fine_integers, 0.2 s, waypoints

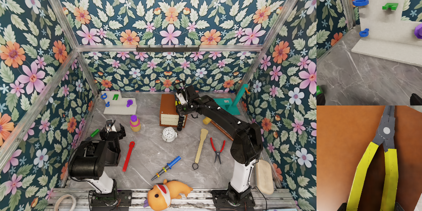R 442 -69 169, 50 24 -83, 41 -91 -2, 48. L 366 357 91, 92 32 -25, 31 -95 -6, 93. Camera -119 66 889, 64 1 -77, 0 -100 -1
44185,-6870,16853,-28244,-5901,-8415,4776,36579,35706,9111,-22872,-3070,-17538,9300

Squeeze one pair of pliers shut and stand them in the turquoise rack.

44585,-6670,20653,-28352,-5674,-8864,424,36584,35708,9119,-22869,-3070,-17541,9300
